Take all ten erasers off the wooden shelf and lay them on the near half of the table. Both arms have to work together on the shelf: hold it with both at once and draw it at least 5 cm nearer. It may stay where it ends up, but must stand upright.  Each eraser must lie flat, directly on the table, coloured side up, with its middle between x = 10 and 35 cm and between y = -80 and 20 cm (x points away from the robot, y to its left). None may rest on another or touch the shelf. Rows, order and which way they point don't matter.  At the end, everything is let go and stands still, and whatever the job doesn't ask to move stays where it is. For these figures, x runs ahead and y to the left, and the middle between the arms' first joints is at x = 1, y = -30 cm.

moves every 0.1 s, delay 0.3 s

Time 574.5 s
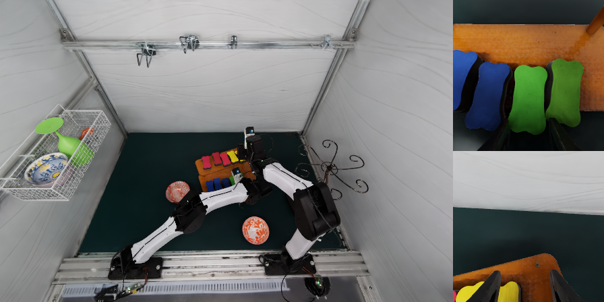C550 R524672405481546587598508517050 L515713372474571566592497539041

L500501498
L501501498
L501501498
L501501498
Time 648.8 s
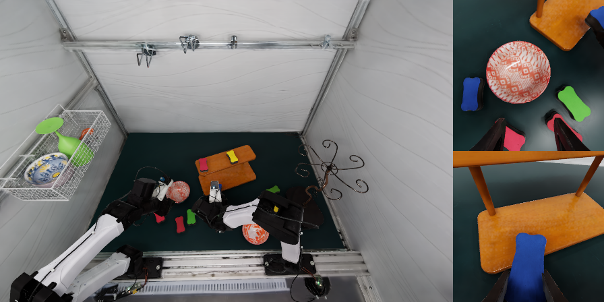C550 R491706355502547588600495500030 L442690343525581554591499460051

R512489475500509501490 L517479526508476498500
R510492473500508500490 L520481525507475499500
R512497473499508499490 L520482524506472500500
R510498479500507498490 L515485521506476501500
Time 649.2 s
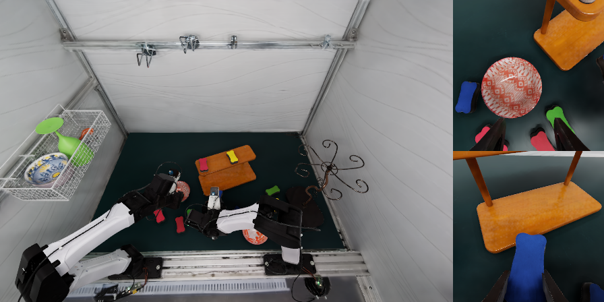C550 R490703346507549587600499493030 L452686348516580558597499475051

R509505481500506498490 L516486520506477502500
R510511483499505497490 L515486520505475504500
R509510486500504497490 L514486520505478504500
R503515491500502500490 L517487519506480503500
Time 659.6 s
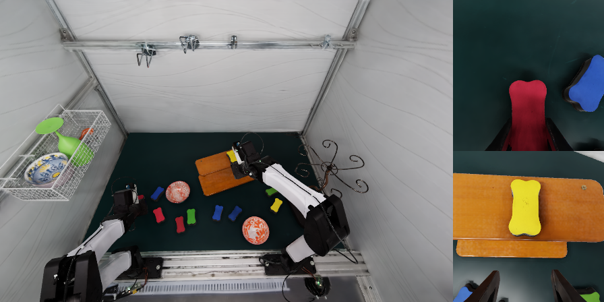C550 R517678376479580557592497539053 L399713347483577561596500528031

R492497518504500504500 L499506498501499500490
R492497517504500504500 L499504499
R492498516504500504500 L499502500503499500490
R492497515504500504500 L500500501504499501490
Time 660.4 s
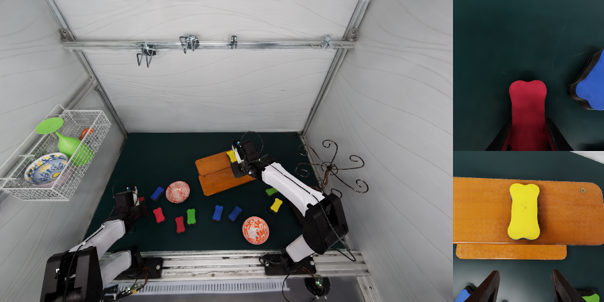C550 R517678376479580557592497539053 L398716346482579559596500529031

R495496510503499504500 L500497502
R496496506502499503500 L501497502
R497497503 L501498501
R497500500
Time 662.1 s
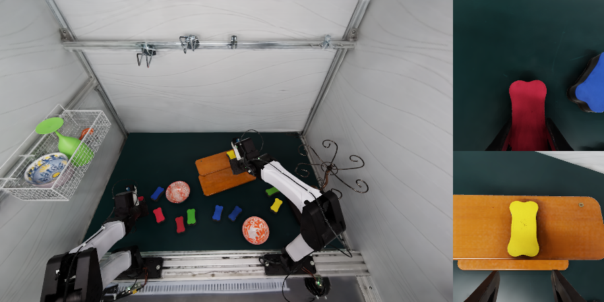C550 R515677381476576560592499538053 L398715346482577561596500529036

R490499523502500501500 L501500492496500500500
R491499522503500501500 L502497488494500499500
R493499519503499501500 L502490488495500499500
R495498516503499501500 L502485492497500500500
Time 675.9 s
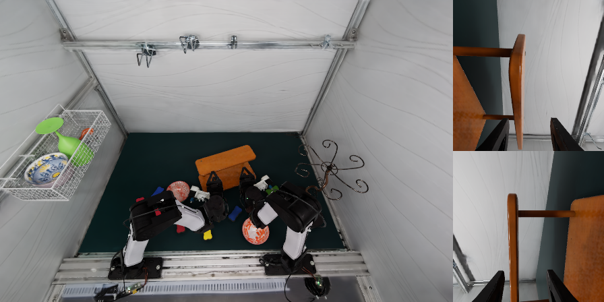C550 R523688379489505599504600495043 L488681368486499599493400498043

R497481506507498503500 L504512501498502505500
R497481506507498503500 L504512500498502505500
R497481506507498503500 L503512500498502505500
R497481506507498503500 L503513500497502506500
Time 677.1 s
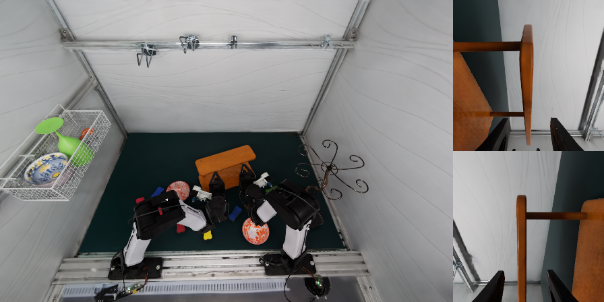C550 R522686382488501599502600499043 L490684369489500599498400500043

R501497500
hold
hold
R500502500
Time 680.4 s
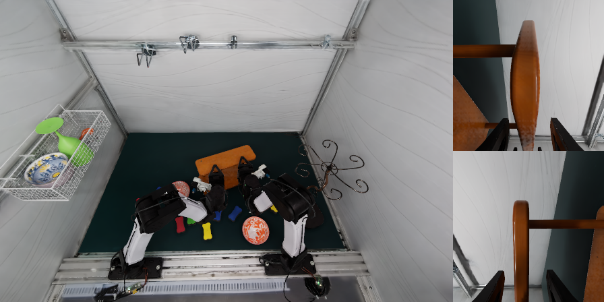C550 R521685393488501599501600500043 L489684380489500599498400500043

hold
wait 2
R500501500500500500464 L500499500500500500464
R499501500500500500464 L500499500500500500464
R500501500500500500484 L500499500500500500482
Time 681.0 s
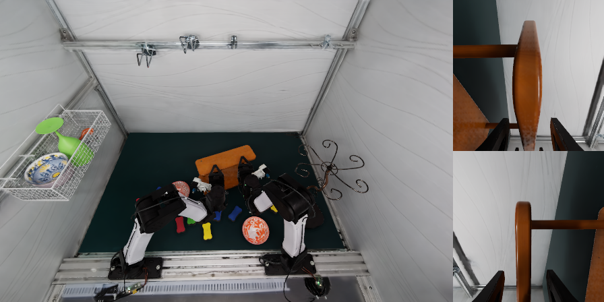C550 R521685393488500599501600500043 L489685380489501599498400500043

L500499499500500500495
L500499499500500499495
L500499499500500499495
R499499499 L500497499
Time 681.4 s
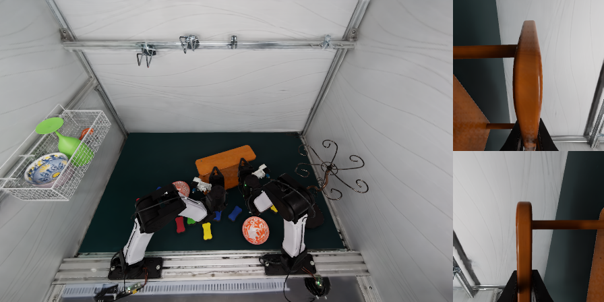C550 R521685393488500599501600500012 L489685380489501599499400501012

R499497499 L499495499
R499495497 L499493498500501500490
R499492496 L498490497
R498490492499502500490 L497488494500503500490
R498488489499503500490 L495486492500503499490
R498489484500505500490 L494486488501505499490
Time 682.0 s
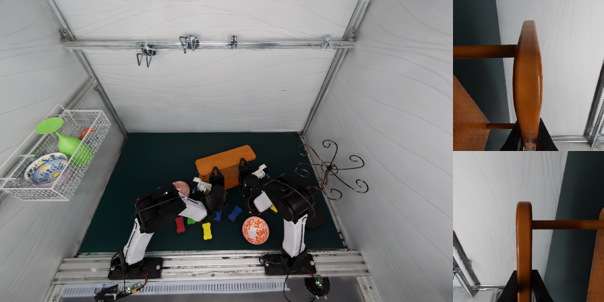C550 R521685393488500599501600500012 L489685380489501599500400501012

R498490480501506501490 L493487486501505499490
R498490477501507501490 L492487484502506500490
R497490475501507501490 L490487483502506499490
R497490472501508501490 L489487482502507499490
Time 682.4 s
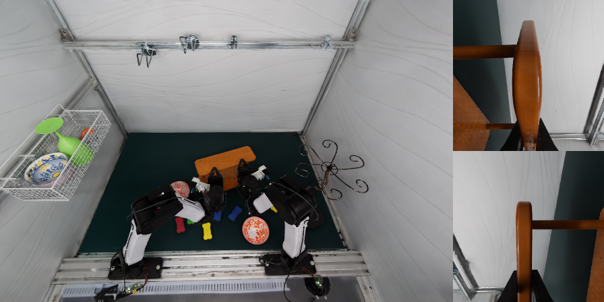C550 R521684390492502600502600498012 L488684378493502600499400502012

R497491471501508501490 L489488481502507499490
R499490479502506501490 L492487486503505499490
R500490481502506501490 L493488488503505499490
R500490482502506501490 L494488488503504499490
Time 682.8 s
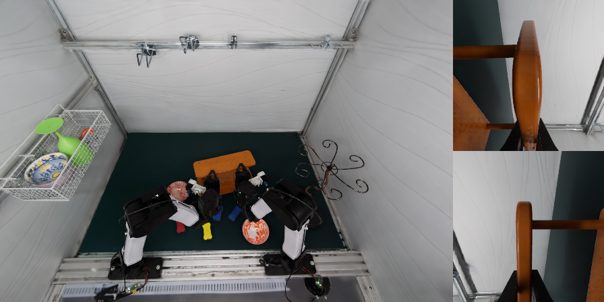C550 R519684382500502600502600498012 L485684373501503600499400503012

R499490482502505501490 L493487488503504499490
R499492485502504501490 L494490490502503499490
R500494487502503501490 L494492491502502499490
R500496488 L494493492502502499490
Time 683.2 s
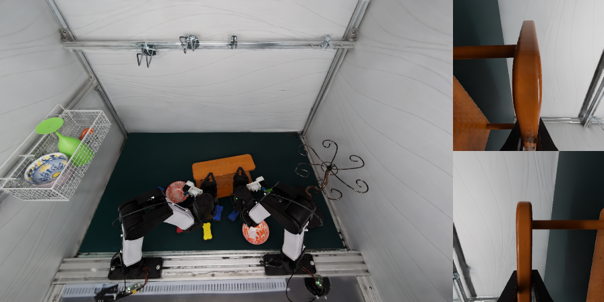C550 R518684378505502600501600498012 L484684370506503600499400503012

R499497489502502501490 L495494492
R499499491 L495497493
R499502493 L494499494
R499503494 L494500495
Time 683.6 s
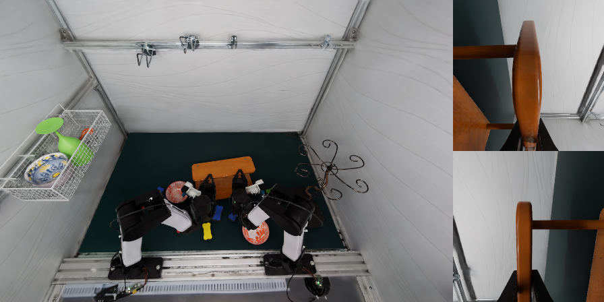C550 R518684375508502600501600498012 L483684369509502600500400502012

R499502495 L495500496
R500502495 L496500496
R500502496 L495499496
R500502496 L496499497
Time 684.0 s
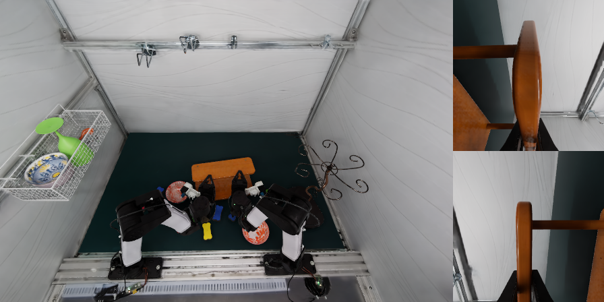C550 R518684374509500600501600500012 L483685368509502600500400502012

R500502496 L496499497
R500502496 L495499497
R500502496 L496499497
R500501498 L496499498
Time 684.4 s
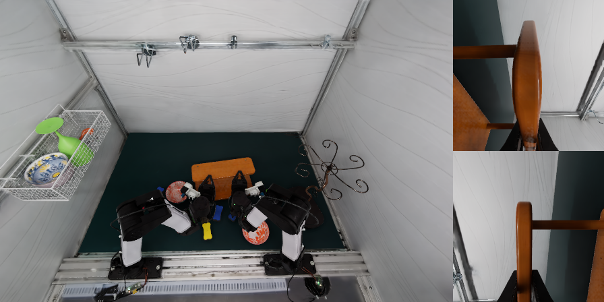C550 R518685374509500600501600500012 L483685368509502600500400502012

L496499499
L497499500
L498499500
L498499500
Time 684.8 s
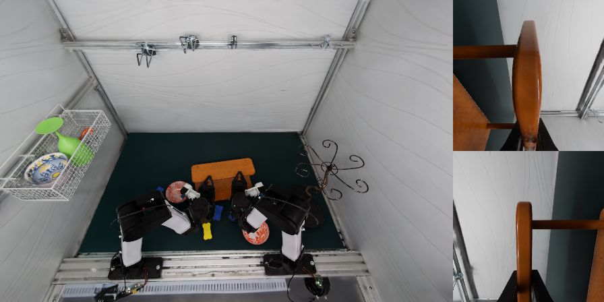C550 R517685373509500600501600500012 L483685367510501600500400501012

L498499500
L498499500
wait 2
R500501499499501499531 L499499499500500499531
R500501499499501499531 L499499499500500499531
R500501499499501499523 L500499499501501500523
R501499500 L506496500501503501500
R502497495500502500500 L505496496501502502500
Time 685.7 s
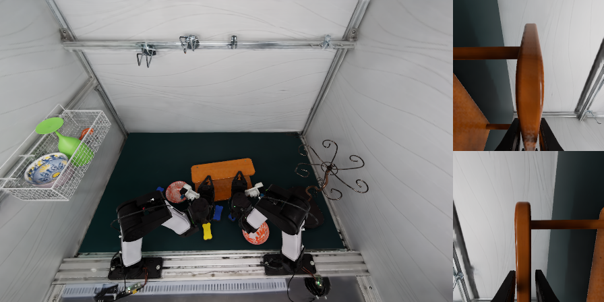C550 R517685373508500600500600500041 L481685367507501600498400501041

R504496490501503500500 L502498491
R504495480501504501500 L498497482501499502500
R503492474502504502500 L496496475
R503489477503504503500 L496495477501498500500
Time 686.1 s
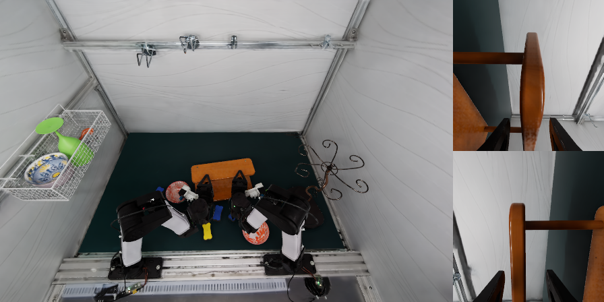C550 R518687372509502600502600498042 L481685366506500600496400501041

R503488480503504504500 L496494481
R503489483503504504500 L497495484
R502489484503503504500 L498497485
R502490487503503504500 L498498487
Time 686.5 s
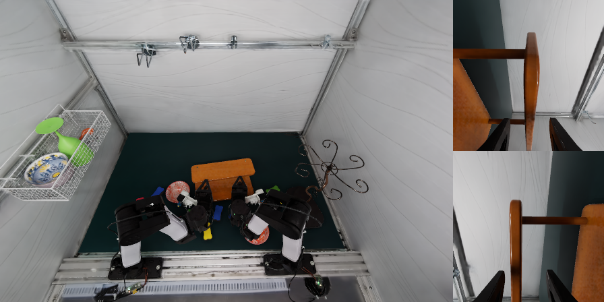C550 R518687365510502599503600498042 L480684359505500600496400500041

R502491490503503504500 L499498491
R500492492502501503500 L501499492500502502500
R497493493502500502500 L504500492500504503500
R496494493501498501500 L506501492499505504500
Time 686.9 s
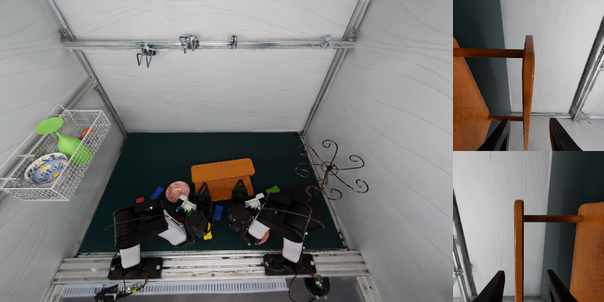C550 R518686360511501599502600499042 L479684355504500600495400500041

R494494492 L507502491499505505500
R496494494 L506501494499504505500
R498494497 L505503496499503505500
R500495499 L504504498499502505500
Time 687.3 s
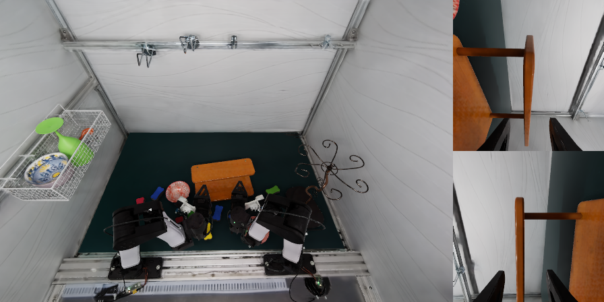C550 R517686358509501600501600499042 L479684353506500600494400500041

R500495499 L504504498499502505500
R500495499 L504504498499502505500
R500495499 L504504499499502505500
R500495499 L503503499500502504500
R499495499 L503502499500502503500
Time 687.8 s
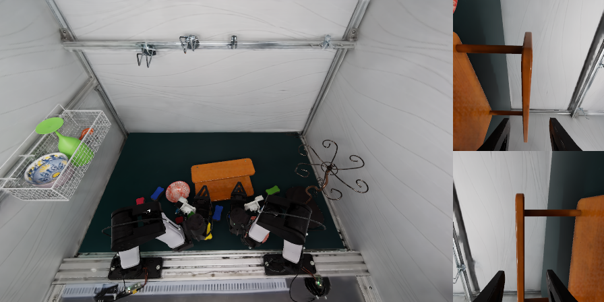C550 R516686358509501600501600499042 L480684352507500600495400500041

R499496500 L503501499
R499498500 L502501500
hold
hold
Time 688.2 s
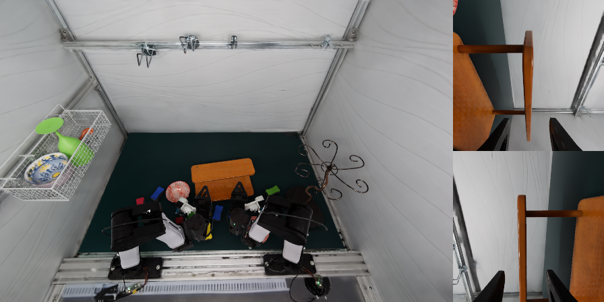C550 R516685357509501600500600499042 L480684352508500600498400501041

hold
hold
hold
hold
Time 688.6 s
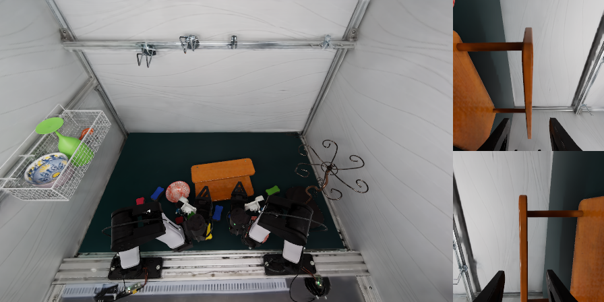C550 R516685357510500600500600499042 L481684351509500600499400501041

hold
hold
hold
hold
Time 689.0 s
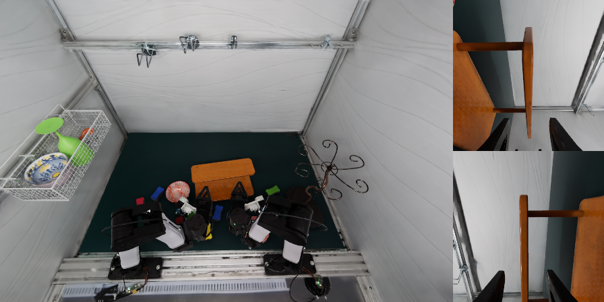C550 R516685358510500600500600500042 L481684351509500600499400501041

hold
hold
hold
hold
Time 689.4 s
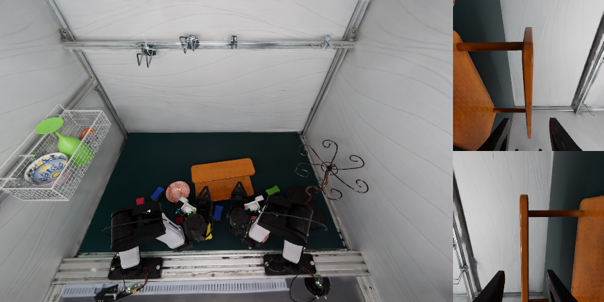C550 R516685358510500600500600500042 L481684351509500600499400501041

hold
hold
hold
hold
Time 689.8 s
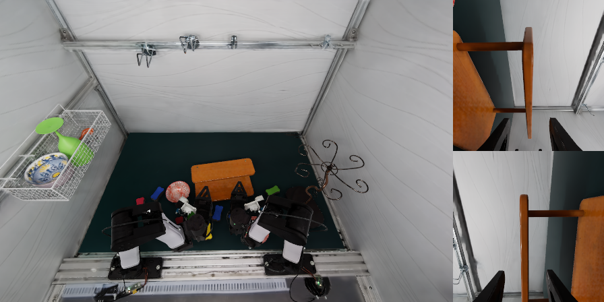C550 R516685358510500600500600500042 L481684351509500600499400501041

done
